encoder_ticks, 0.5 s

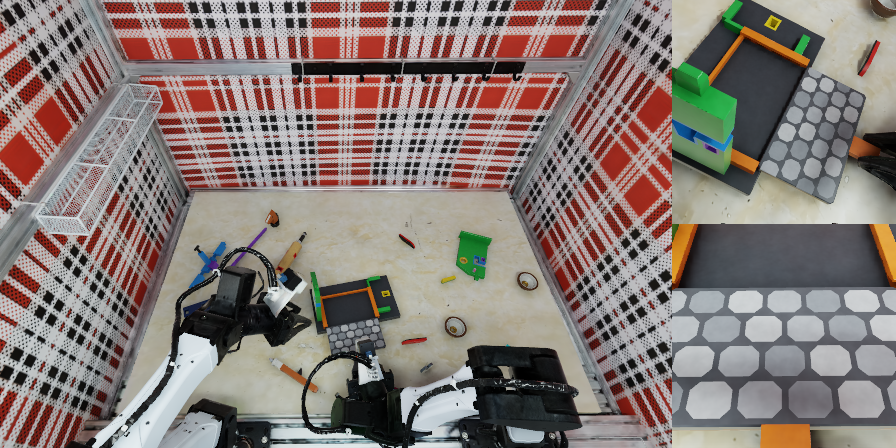R joints 87 105 40 -1 56 63, 157 -1 30, 84 17 -51, 20 -98 0, 20. L joints -14 55 35 -31 38 19, 216 140 154, 33 -72 -62, -79 -56 23, 39. Camera -121 64 886, 64 -1 -77, -1 -100 0
3039,3247,2503,2031,2681,2761,20,1885,2677,2445,1700,2476,2261,39

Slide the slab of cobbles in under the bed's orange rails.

3022,3249,2503,2051,2671,2736,0,1885,2677,2445,1700,2476,2261,39
